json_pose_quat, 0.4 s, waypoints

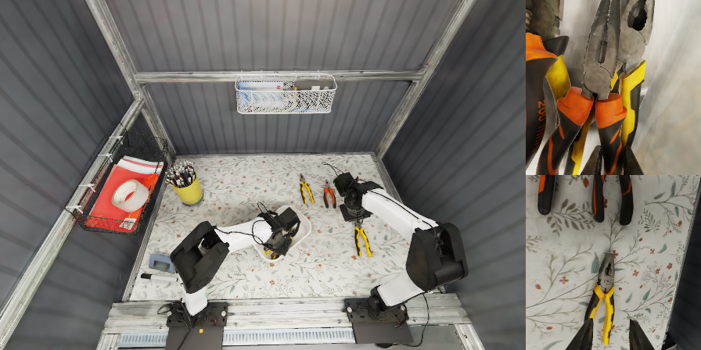R 310 -303 113, 19 -43 -88, 7 -89 45, 28. L 215 12 37, 8 -19 -98, -52 -85 12, 15. Camera -89 76 884, 62 -1 -78, -2 -100 -1
{"right": {"position": [0.310, -0.303, 0.113], "rotation": [0.226, 0.969, 0.056, 0.086], "gripper": 0.028}, "left": {"position": [0.215, 0.012, 0.037], "rotation": [0.080, 0.959, -0.265, 0.063], "gripper": 0.015}}

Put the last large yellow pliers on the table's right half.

{"right": {"rotation": [0.225, 0.969, 0.056, 0.085], "gripper": 0.029}, "left": {"position": [0.216, 0.017, 0.082], "rotation": [0.002, 0.961, -0.260, 0.092], "gripper": 0.000}}
